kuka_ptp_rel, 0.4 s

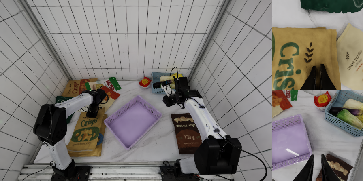R joints 1 86 76 -49 -13 -20, 376 -257 195, 49 24 -83, 43 -90 -1, 21. L joints -19 112 80 -65 -23 -109, 340 260 65, 4 40 -92, 100 -3 4, 6. Camera -54 -65 801, 65 0 -76, 0 -100 0

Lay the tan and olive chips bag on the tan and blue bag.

R: GRIP(21.1)
L: PTP_REL {A1 0.01, A2 -0.16, A3 -0.08, A4 0.10, A5 -0.26, A6 0.08}
L: GRIP(3.6)
